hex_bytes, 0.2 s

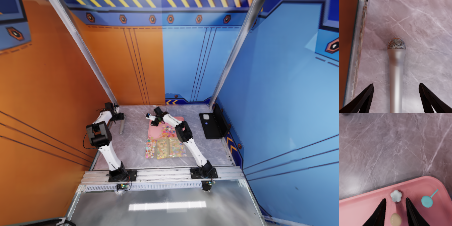R -182 851 582, -63 76 14, 24 2 97, 32. L -503 790 606, -7 88 47, 99 -1 16, 72. Camera 892, 0 76 65, 100 0 0

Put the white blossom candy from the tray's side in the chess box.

7F38098507F68087FCA5B80080080080080080036A
